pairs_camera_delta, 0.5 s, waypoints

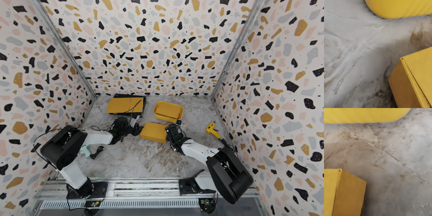R 80 185 801, -1 -4 100, 96 27 3, 51. L -164 138 841, 58 -9 81, 79 32 -53, 52. Camera 791, 2 -64 -77

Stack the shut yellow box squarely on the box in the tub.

R: position x=+23 y=-29 z=+18 rotation rx=+1.9 ry=-6.3 rz=-2.6 grip=+1 | L: position x=+47 y=-35 z=+19 rotation rx=+0.8 ry=+0.8 rz=-0.6
